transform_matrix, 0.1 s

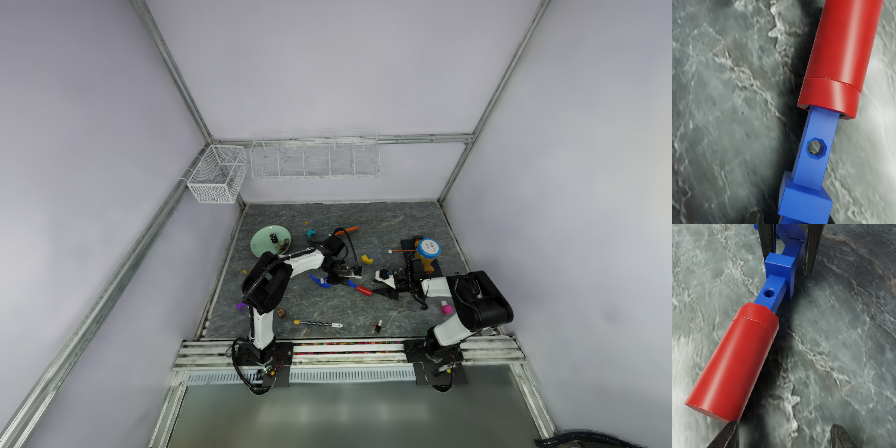R 236 -128 22, 17 85 -50, 98 -21 -1, 43. L 264 1 24, -11 -49 -87, -97 23 0, 23. Camera -108 38 889, 62 0 -78, -2 -100 -1
right matrix: 0.111 0.978 0.175 0.236 0.486 -0.207 0.849 -0.128 0.867 -0.009 -0.498 0.022; gripper: 0.043
left matrix: -0.199 -0.974 -0.112 0.264 -0.842 0.229 -0.489 0.001 0.501 -0.003 -0.865 0.024; gripper: 0.023

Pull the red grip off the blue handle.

right matrix: 0.111 0.978 0.174 0.236 0.486 -0.207 0.849 -0.128 0.867 -0.010 -0.498 0.022; gripper: 0.044
left matrix: -0.199 -0.974 -0.113 0.264 -0.842 0.229 -0.488 0.002 0.501 -0.002 -0.865 0.024; gripper: 0.022
